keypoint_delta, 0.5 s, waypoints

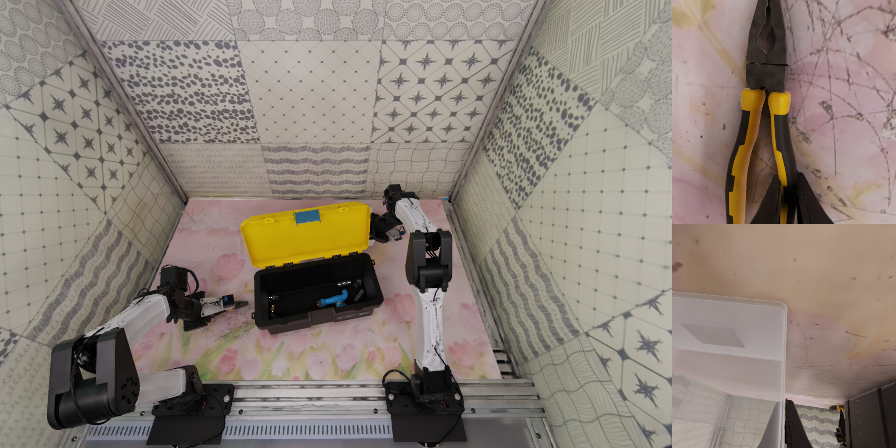R 101 820 608, -58 81 6, 7 12 -99, 3. L -396 864 342, 14 96 26, 27 21 -94, 13. Camera 884, 0 77 63, 100 0 0

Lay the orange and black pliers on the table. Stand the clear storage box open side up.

R500499500500500498500499507 L501502496499499505506505482
